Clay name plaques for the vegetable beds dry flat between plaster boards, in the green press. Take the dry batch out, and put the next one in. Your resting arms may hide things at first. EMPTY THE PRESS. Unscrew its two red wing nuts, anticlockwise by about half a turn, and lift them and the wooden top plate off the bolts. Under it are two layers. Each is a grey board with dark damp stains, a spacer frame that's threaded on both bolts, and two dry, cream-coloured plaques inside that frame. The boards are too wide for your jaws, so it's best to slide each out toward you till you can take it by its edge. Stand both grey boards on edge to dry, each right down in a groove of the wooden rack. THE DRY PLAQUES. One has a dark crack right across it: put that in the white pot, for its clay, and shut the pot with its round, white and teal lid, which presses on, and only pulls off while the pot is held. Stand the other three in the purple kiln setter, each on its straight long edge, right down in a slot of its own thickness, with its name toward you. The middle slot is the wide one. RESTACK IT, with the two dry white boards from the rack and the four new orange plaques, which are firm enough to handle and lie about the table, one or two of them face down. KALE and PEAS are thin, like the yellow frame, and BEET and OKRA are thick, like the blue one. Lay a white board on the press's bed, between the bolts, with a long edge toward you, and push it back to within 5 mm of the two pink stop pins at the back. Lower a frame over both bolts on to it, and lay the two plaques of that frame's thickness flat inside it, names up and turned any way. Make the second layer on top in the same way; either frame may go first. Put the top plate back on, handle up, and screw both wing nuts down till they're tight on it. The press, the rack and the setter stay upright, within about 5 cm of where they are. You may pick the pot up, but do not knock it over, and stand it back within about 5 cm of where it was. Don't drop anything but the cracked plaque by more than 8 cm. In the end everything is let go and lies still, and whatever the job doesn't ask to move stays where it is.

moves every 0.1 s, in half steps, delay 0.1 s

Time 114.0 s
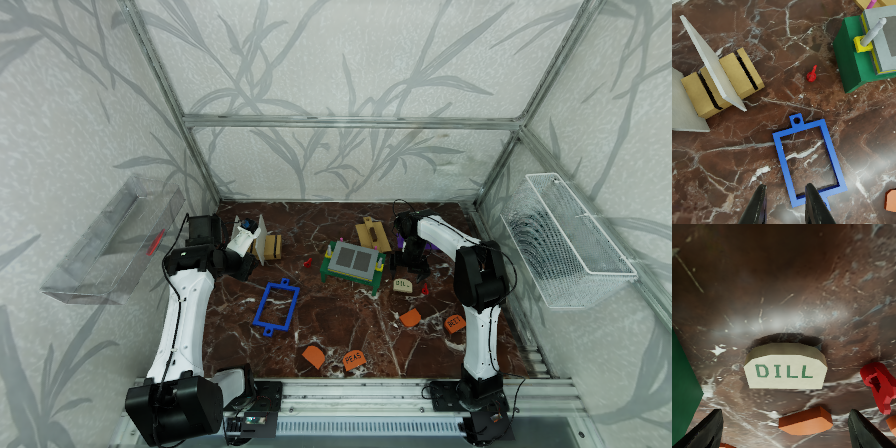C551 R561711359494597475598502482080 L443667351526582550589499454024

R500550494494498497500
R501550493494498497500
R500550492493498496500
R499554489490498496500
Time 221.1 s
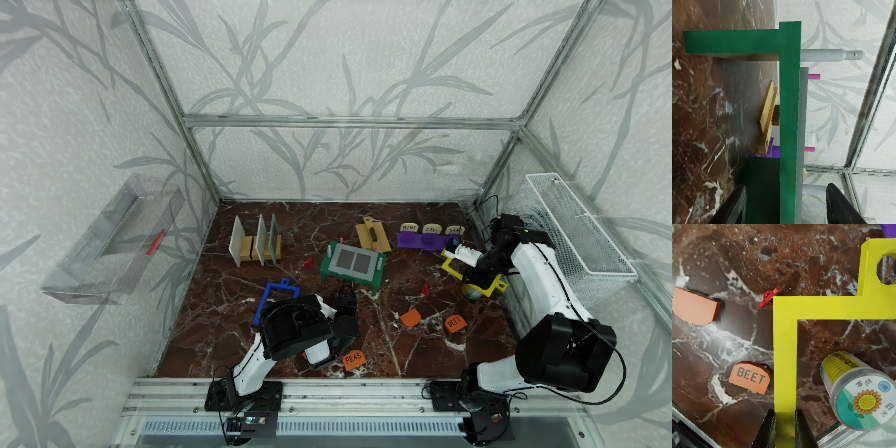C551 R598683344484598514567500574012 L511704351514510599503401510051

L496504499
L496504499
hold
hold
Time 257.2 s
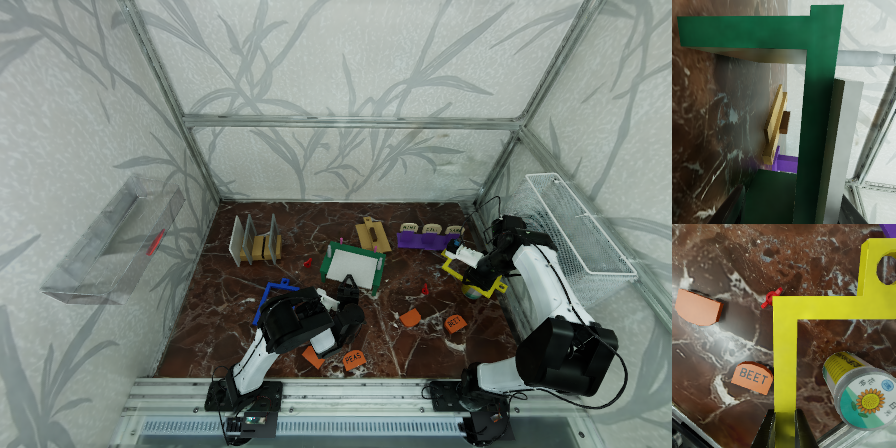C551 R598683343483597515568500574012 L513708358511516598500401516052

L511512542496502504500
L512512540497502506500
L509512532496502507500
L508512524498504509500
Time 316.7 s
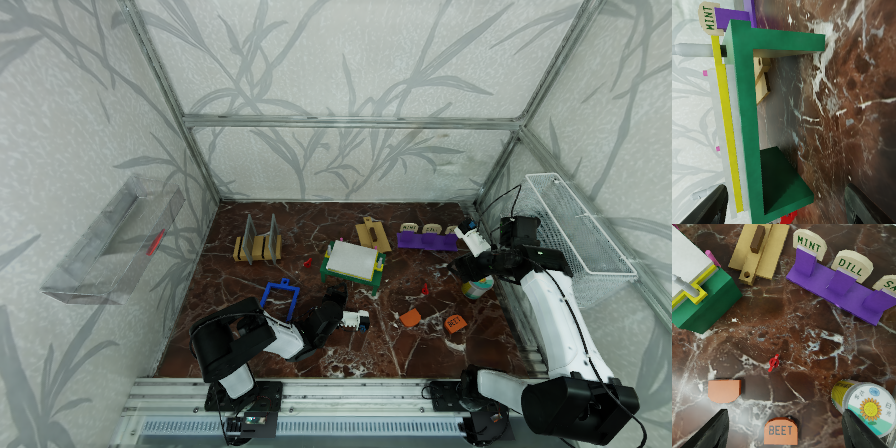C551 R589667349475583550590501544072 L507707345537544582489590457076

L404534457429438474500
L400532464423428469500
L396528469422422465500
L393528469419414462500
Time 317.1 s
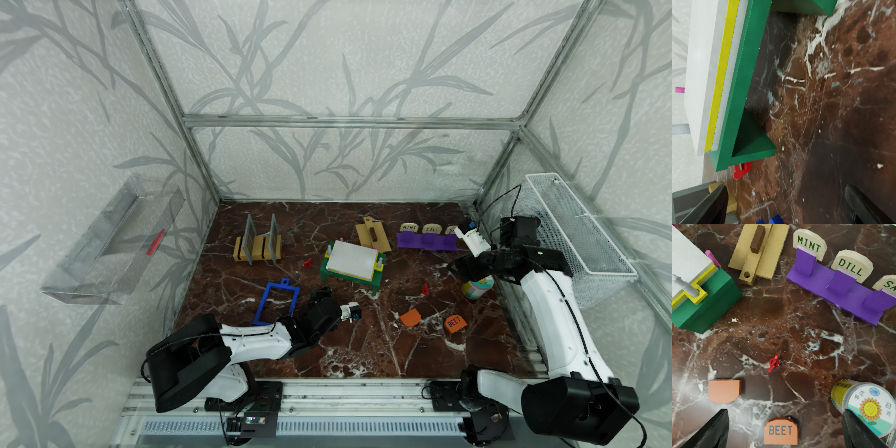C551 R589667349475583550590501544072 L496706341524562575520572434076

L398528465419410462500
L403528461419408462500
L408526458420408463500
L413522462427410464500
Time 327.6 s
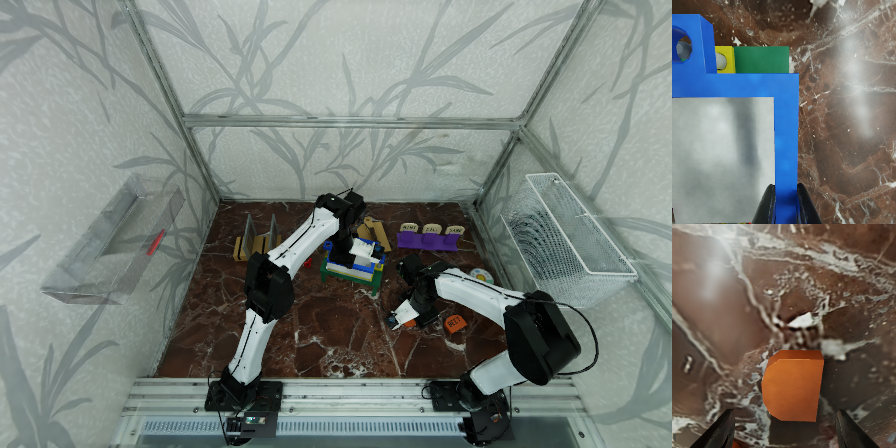C551 R564714328503600499454502589064 L513686359522597491470499405012

R500520506 L509568514
R502518504 L509576511
R503518503 L509580511492500503490
R503516503 L507582507490500505490
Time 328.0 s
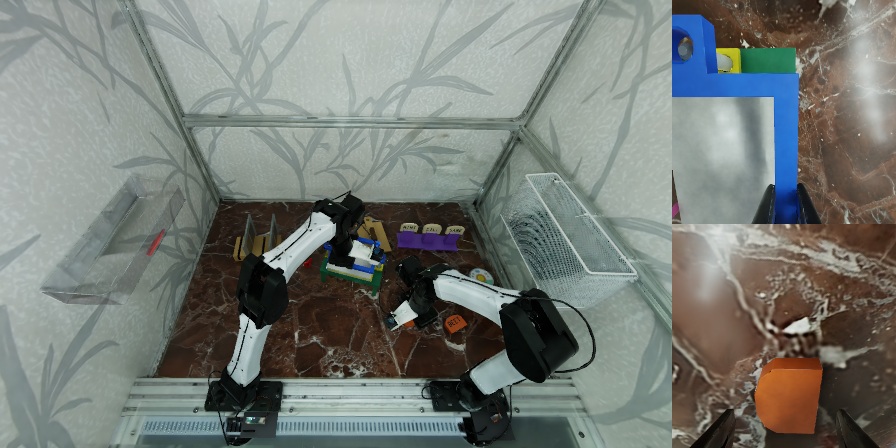C551 R563716329502600500454501589064 L514688359525597497470505405012

R504518501 L506564503490500505490
R503520500 L503550500490500505490
R503524500 L503538500492500503490
R503526500 L501538499492500503490
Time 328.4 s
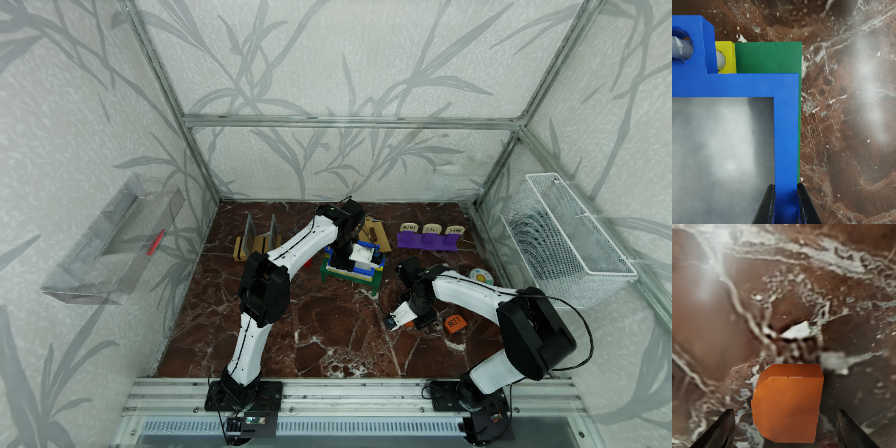C551 R563718329502600500454501589064 L514693360524597496470503405012

R503520503 L501538499492500503490
R503514503 L501536499492500503490
R503508503 L501532499492502503490
R504508501 L503522497493502502490
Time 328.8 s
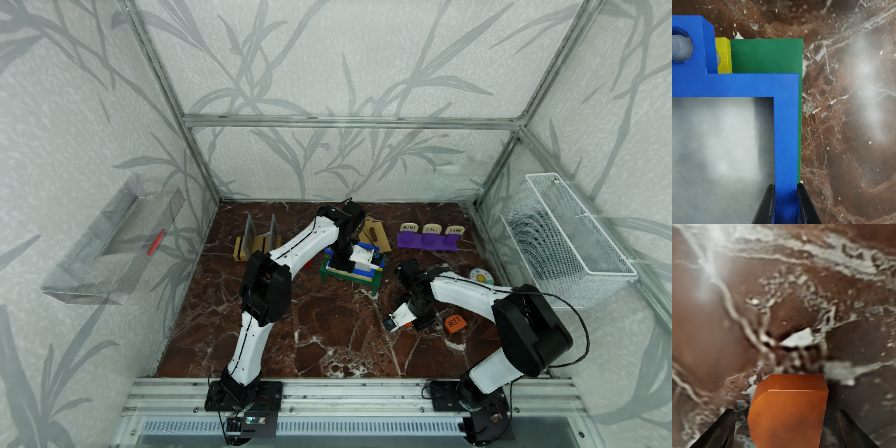C551 R563720329502600500454501589064 L514696360523597494470501405012

R504508498 L501508499
R504506498
R504506498
R503504500
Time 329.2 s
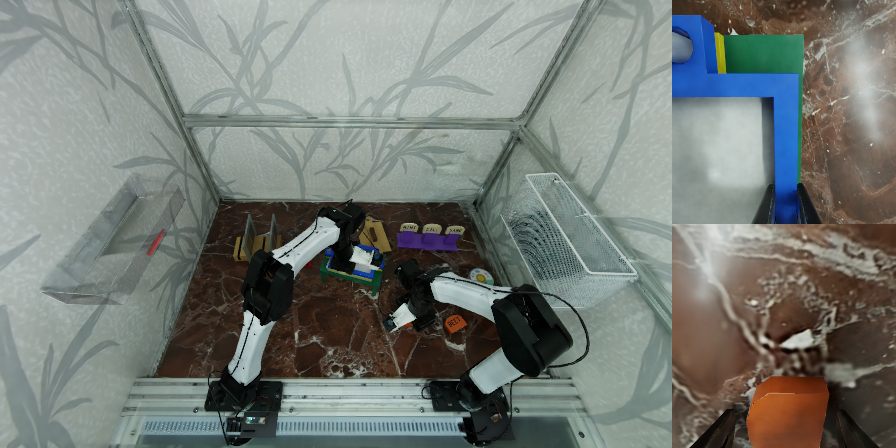C551 R563721329502600500454501589064 L514697360523597493470500405012

hold
hold
hold
hold
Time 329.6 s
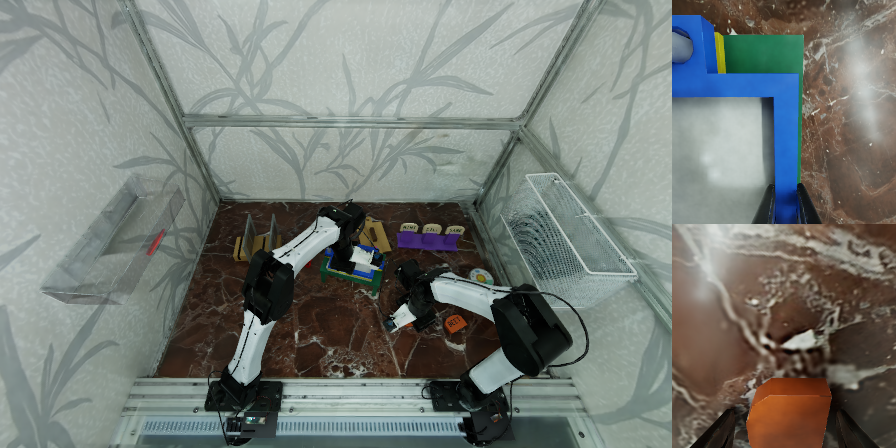C551 R564721329502600500454501589064 L514697360523597492470499405012

hold
hold
R500500500500500500460 L497498492497500503531
R500500500500500500460 L492494485495500503531
R504498493496500499460 L488476484495500506524
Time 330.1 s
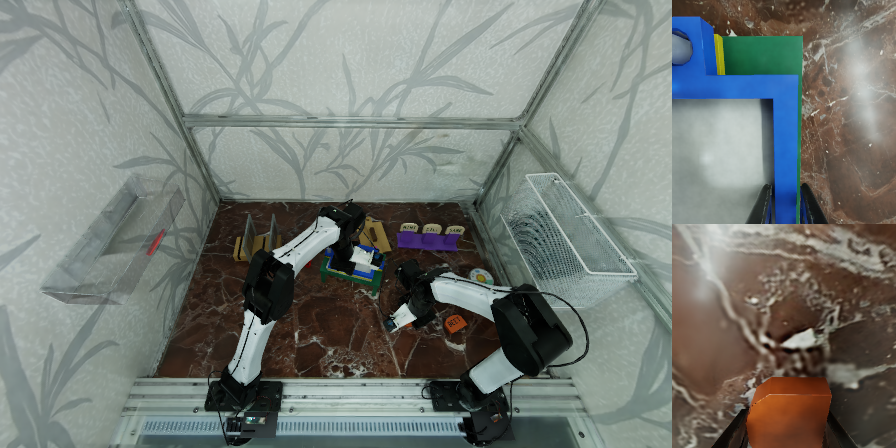C551 R564721329502600500454501589044 L514697359523597491470498405030

R508496485493500496460 L484456488496498507500
R505484486493500499460 L497436497500496500500
R504470487493500499460 L512422505504494493500
R495454490496500507490 L520424507497484476500
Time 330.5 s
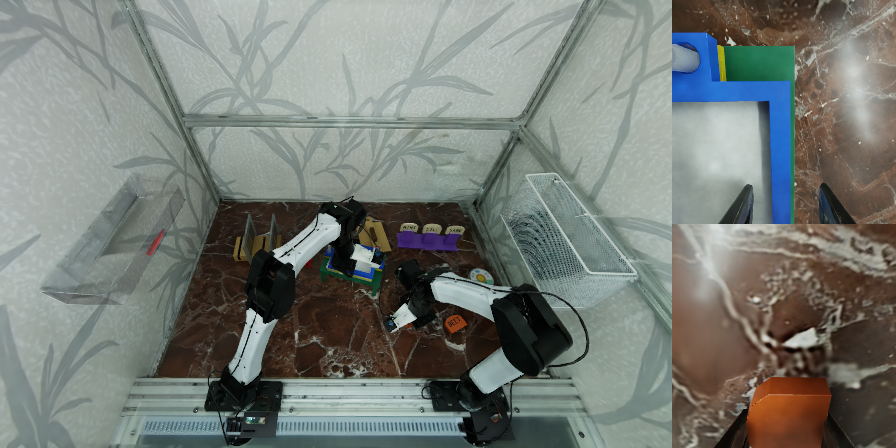C551 R564721329503600499454502589043 L515693359524596489469497405042

R482438500502500515490 L524430506488472462500
R464416513513504536490 L509424502474458445500
R449400521520506553490 L495404506466448430500
R434374529531506573490 L485374508463446416500
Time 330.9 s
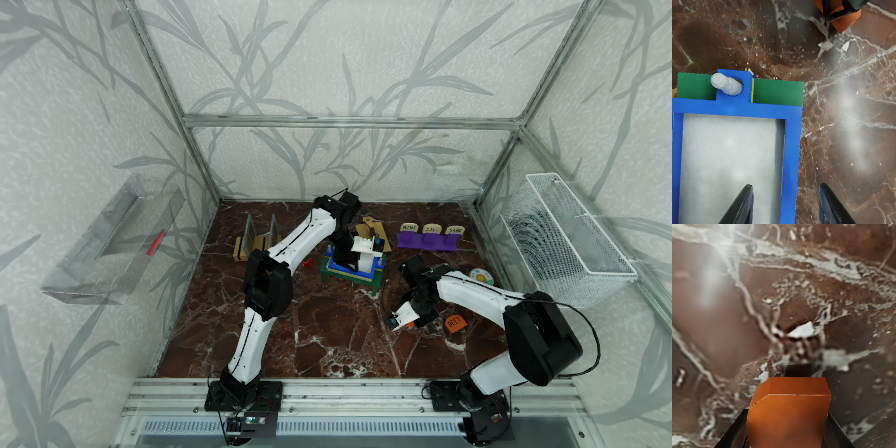C551 R563714328495600500455497589043 L518688360542589483480491402042

R418354537540504590490 L489346509462446407500
R405338549548494599490 L492344509465456404500
R395334557554486605490 L491352508464464406500
R387340563554472602490 L489370503467474417500
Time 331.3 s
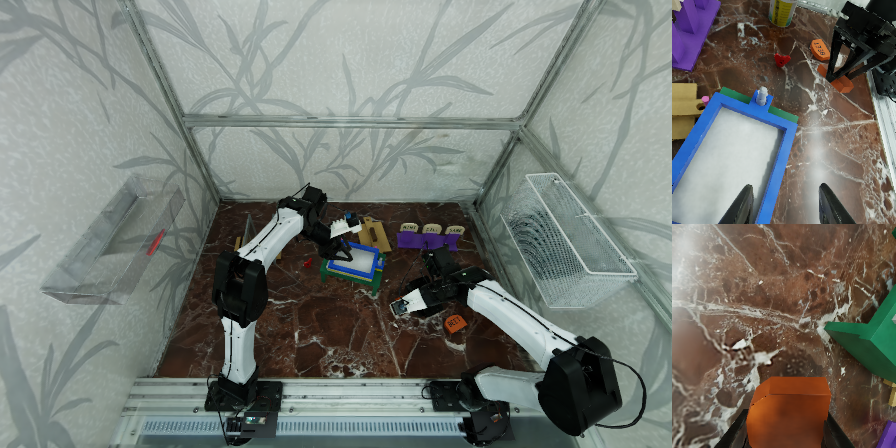C551 R554695334457588520467464587043 L513674363578560484502472404042

R383336567558462600490 L486382498469482427500
R383342570558456595490 L488398486477490445500
R389350567554452589490 L487414478484494461500
R400366561550452579490 L492428482494498476500
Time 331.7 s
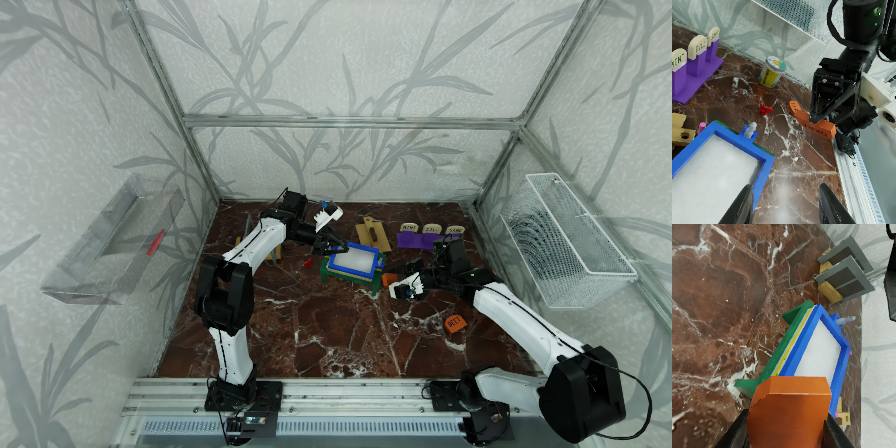C551 R539678344421555528479433571043 L510665363595529485501452412042

R411372552546454571490 L495442488501498487500
R422378543545458564490 L495452493507498493500
R427380537543460557490 L494460492507496495500
R436396529537464549490 L494464492507496498500
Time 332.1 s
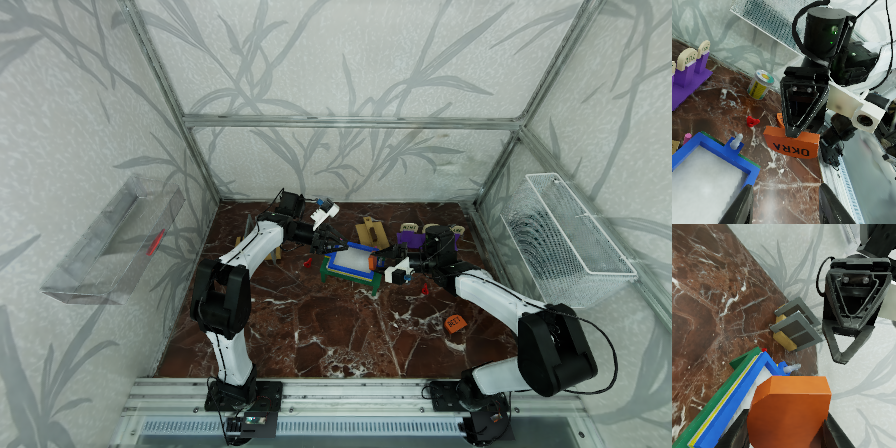C551 R528670354405525519491420560043 L510662362596521484497448415042

R442412520531468541490 L494464492508496500500
R455434511521474530490 L494466495508496500500
R464452508513480522490 L497478497507498501500
R475454501511486515490 L499494501
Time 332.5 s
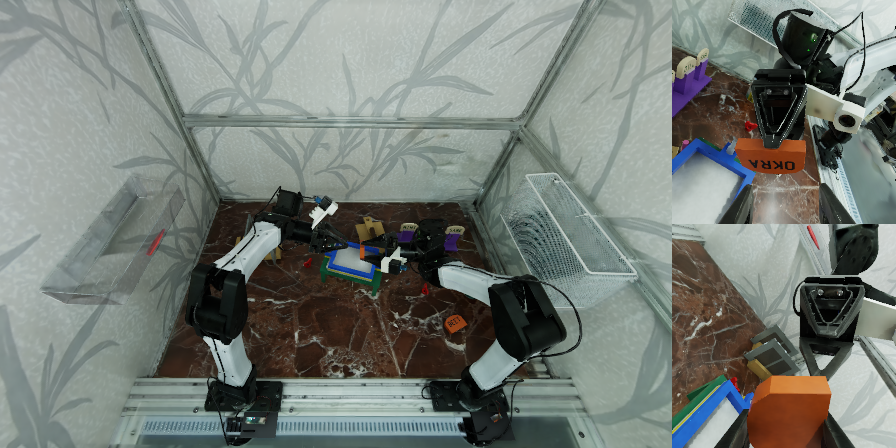C551 R520666360401508508498416554043 L510657361597520485497450413042

R481456497512490511490 L500504503
R486458495512492508490 L499506504
R486460495512494508490 L499506504
R487464496510496507490 L500506506
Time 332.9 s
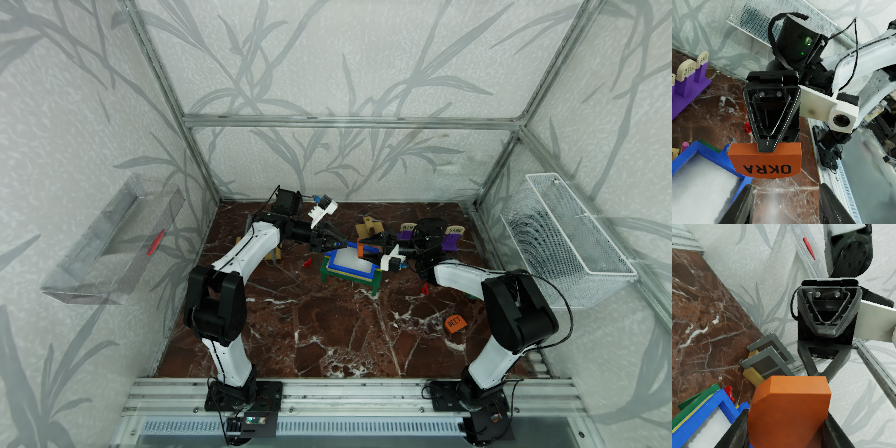C551 R519665360400505505499415553043 L510656360597520486498450413042

R487468496509496505490 L500504506
R489474498507496504490 L502506504
R494482500506498503490 L502506504
R499492501 L500508503
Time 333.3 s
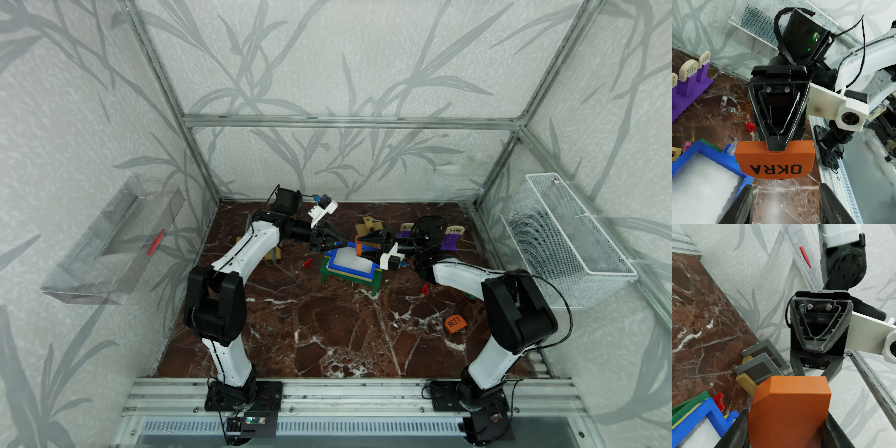C551 R518661360400502503499414550043 L509656361597521486498451413042

L501506501
L501506501
hold
hold
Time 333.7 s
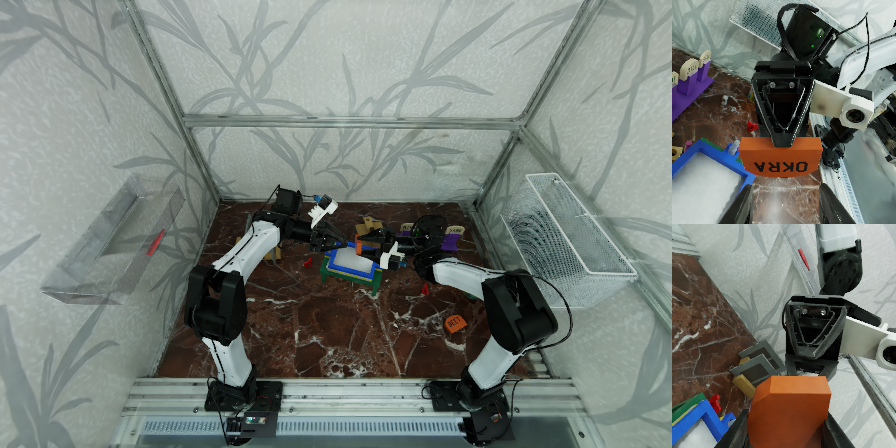C551 R517660360400502502500413549043 L509657361597521486498451413042

hold
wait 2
L500500500501500499540
L500500500499500499540
L500500500499500499523
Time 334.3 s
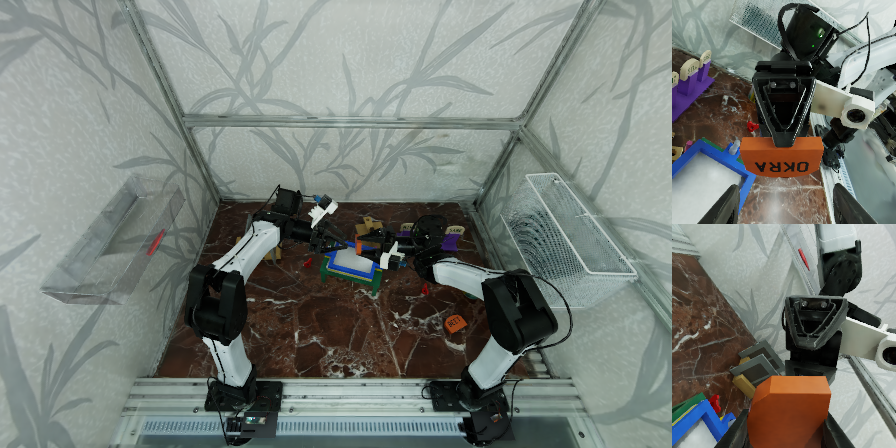C551 R517660360400502502500413549043 L510657361597521486498451413071

hold
hold
hold
L500502497
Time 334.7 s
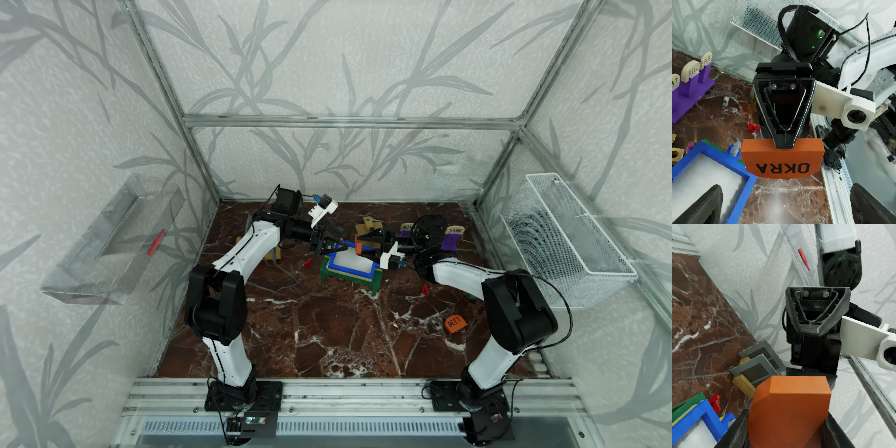C551 R517660360400502502500413549043 L510657362597521486498452413083

L500502497
L514506496500500500500
L525506499
L533506500504498498500
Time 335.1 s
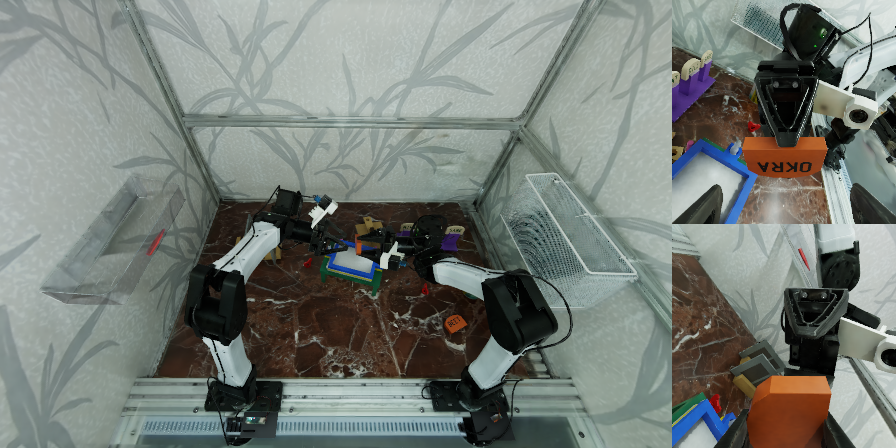C551 R517660360400502502500413550043 L510658362597521487499450413083

L528500501506498500500
L526496504507498501500
L522488506508498500500
L521490503508498500500
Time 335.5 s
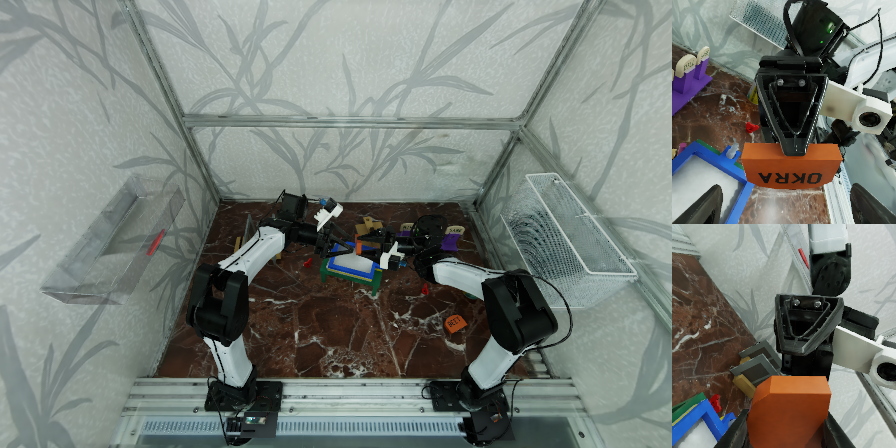C551 R517660360400502502500413549043 L514660361597520486498449414083

L523492502507498501500
L521496500506496503500
L521496500504496501500
L516496501
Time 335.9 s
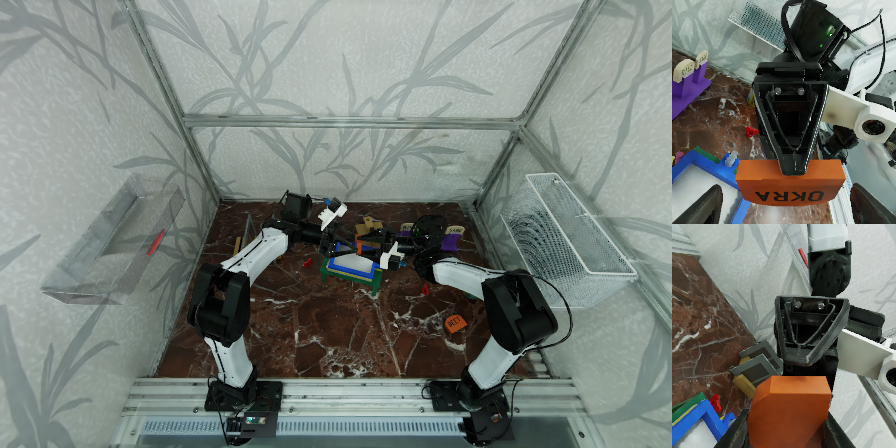C551 R517660360400502502500413549043 L516660361597520486498450414083

L509492502506498500500
L506490503507498501500
L504490501507498501500
L504490501507498501500
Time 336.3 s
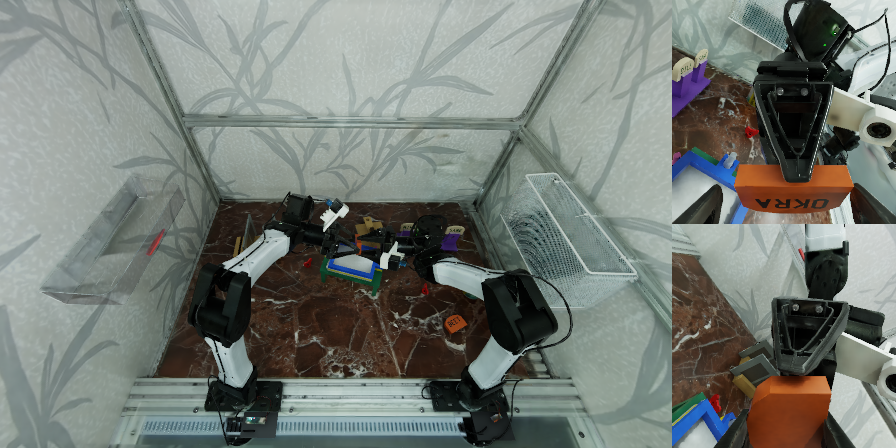C551 R517660360400502502500413549043 L518660361597520486499449414083

L504490501507498501500
L504490501507498501500
L503490500506500500500
L500488500
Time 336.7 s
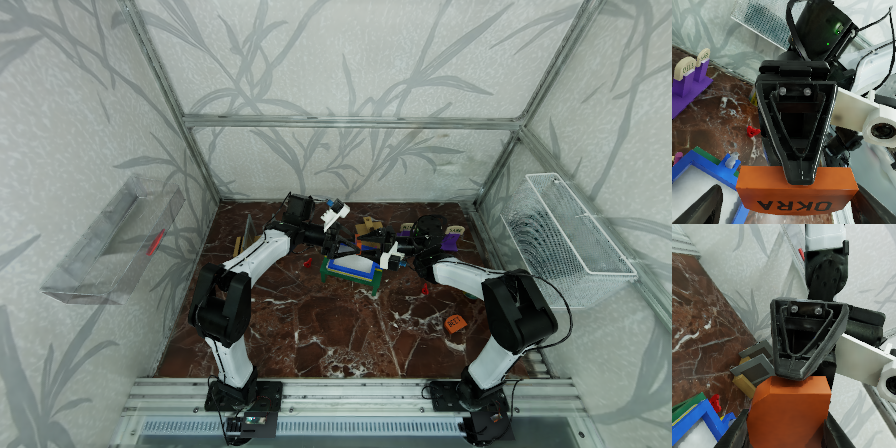C551 R517660360400502502500413549043 L518661361597521487500449414083

L500488500
L500488500
L500488500
L500488500
L499492499
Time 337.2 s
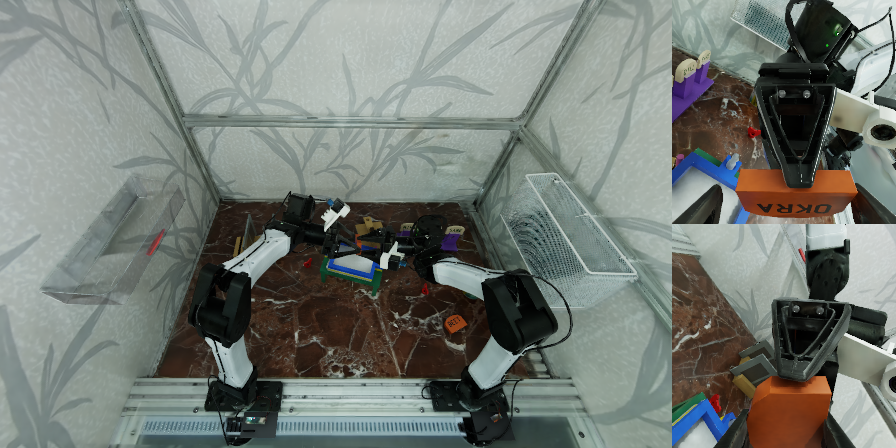C551 R517660360400502502500413549043 L518660362597521487500451413083

L499496499
hold
hold
L499502499497500500460
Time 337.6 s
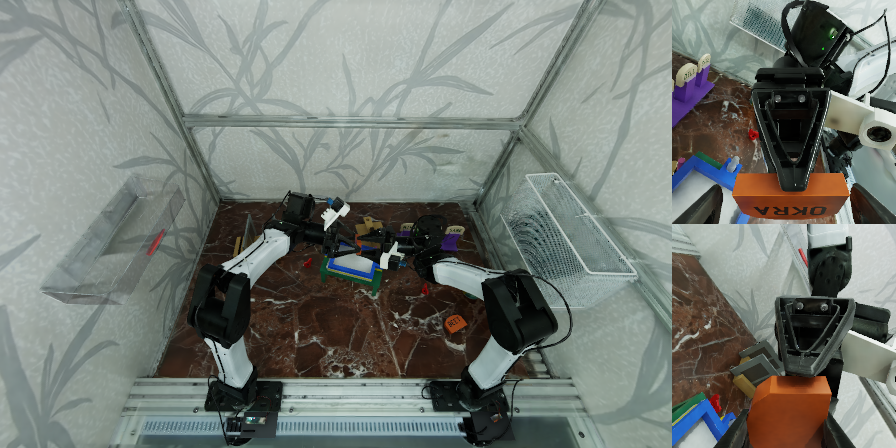C551 R517660360400502502500413549043 L518659361597521488499452412083

L500502500497500500460
L500502500500500500460
L499502501500498500460
L499502501500498500460
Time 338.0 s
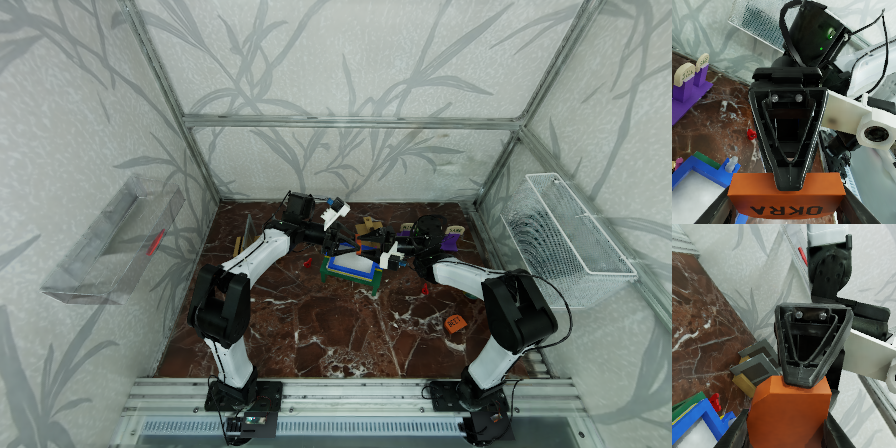C551 R517660360400502503500413550043 L518659361597521487499452412063

L499502501500498500460
L500502500
hold
hold
hold
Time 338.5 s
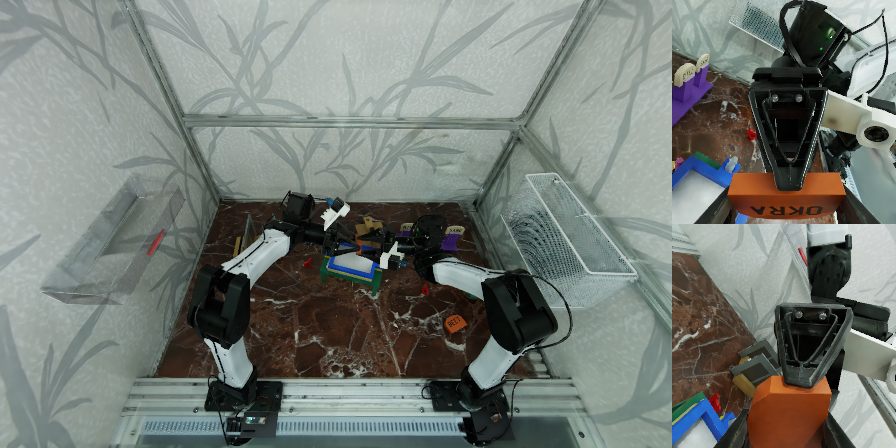C551 R517660360400502503500413549043 L518659361597521487499452412063

hold
hold
hold
hold
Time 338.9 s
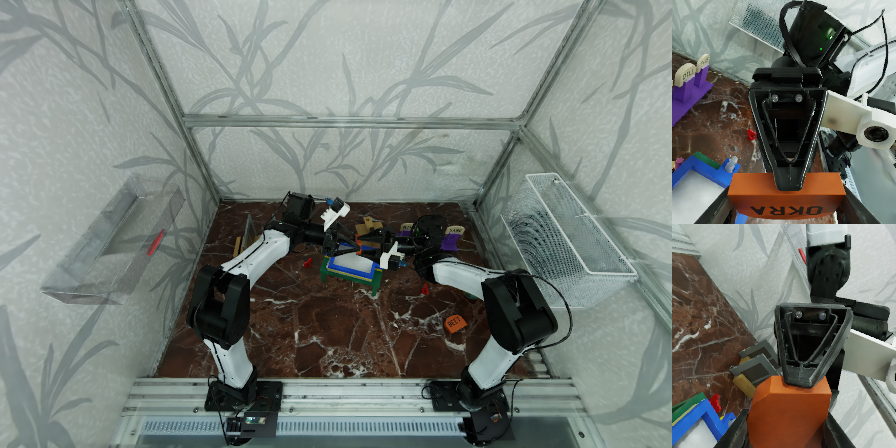C551 R517660360400502502500413549044 L518659361597521488499452412063

hold
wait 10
R501500496500498500540
R501502493499498501540
R515504492497498500536 L498504496496502502490
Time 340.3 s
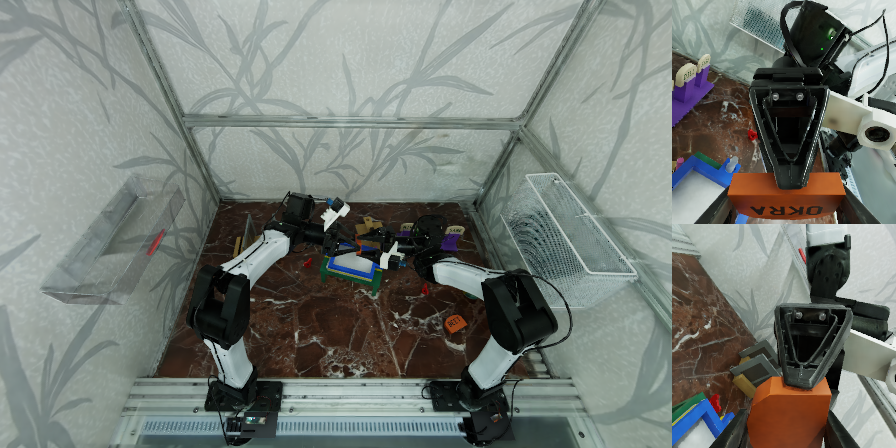C551 R517660360400502502500413549064 L518659361597521488500452412063

R531506493 L498506487493504502490
R545524495483502495500 L485506489486502504490
R561534501471508493500 L476506494481498507490
R573548490453522487500 L470508500461488516490
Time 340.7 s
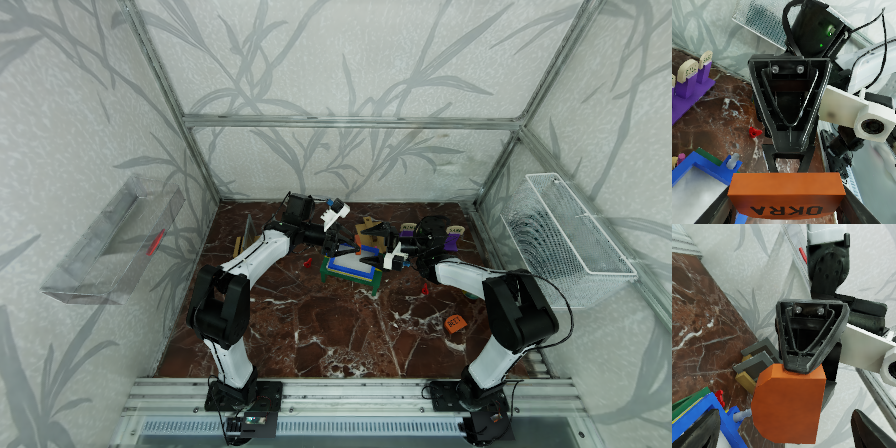C551 R521662360400502503500414552083 L518660361597522488501450413063

R579556477440532483500 L466506508445478523490
R593566457425548479500 L467510510422460533490
R605576449418562475500 L467520510404448541490
R613590437411572471500 L471532512392434546490
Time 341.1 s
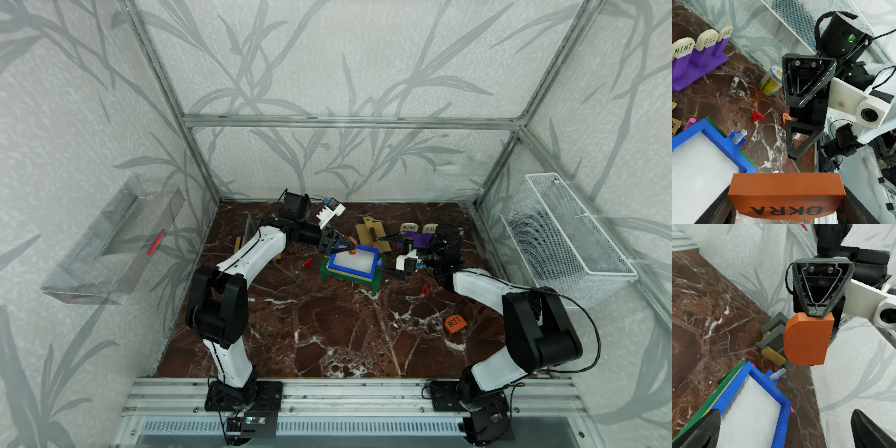C551 R534669357403513519505431572083 L513663363595532494518432429063

R615600431406576467500 L475532516389428549490
R615606429405578466500 L480536517388418550490
R618610426404578463500 L481544518390412551490
R620612423406578461500 L484562512388406553490
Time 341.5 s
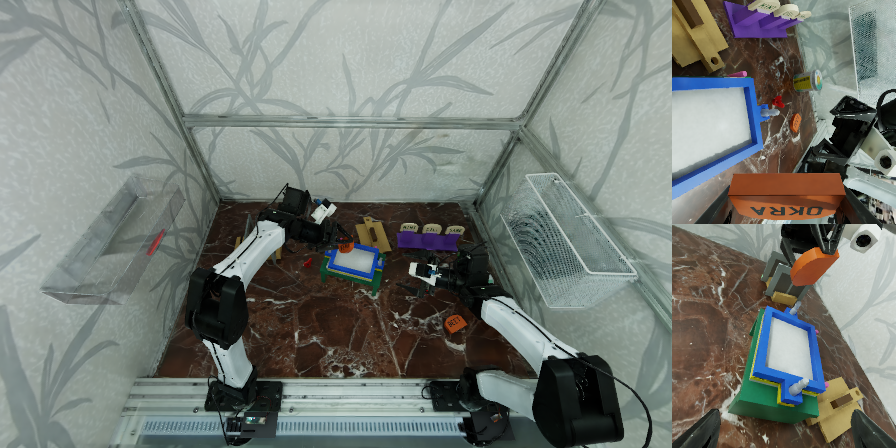C551 R551677348418537544527457586083 L509666367585553506553418479063

R623612417407576463500 L481580510388402556490
R624608415410576460500 L473582503394396558490
R623596417414574461500 L469576496400392561490
R622582424418572459500 L471568493408394560490
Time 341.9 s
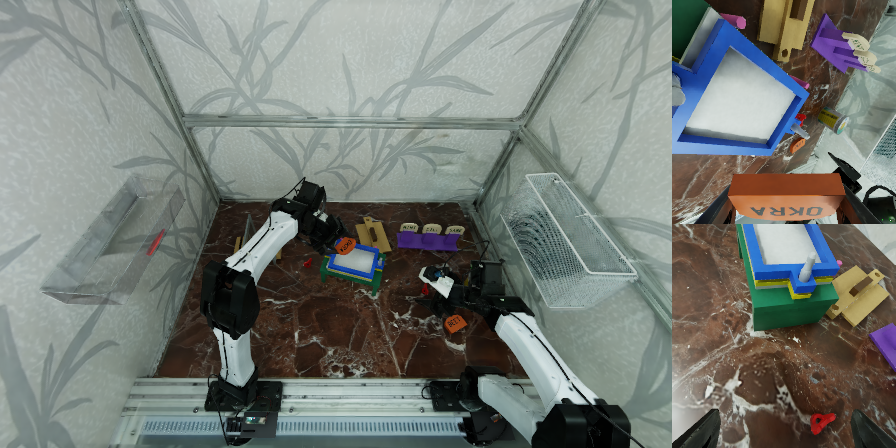C551 R569690338446569549555484582083 L509674370565576510566438541063

R622572430424570459500 L473566494416396561490
R613568434430562461500 L477568498427410555490
R603566436433556464500 L480570498436420550490
R585554444444546469500 L483564495450440538490
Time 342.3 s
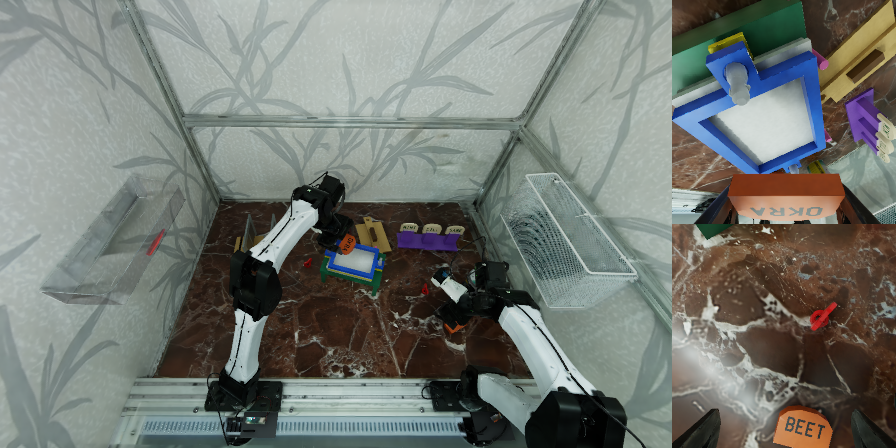C551 R586701330476592532578498563083 L510680375541591507548472583063

R571542454453538474500 L488556495463456529490
R550528465468528482500 L485540484471472520490
R538518472474522487500 L485526478478484515490
R522508479485512492500 L486520474481490512490
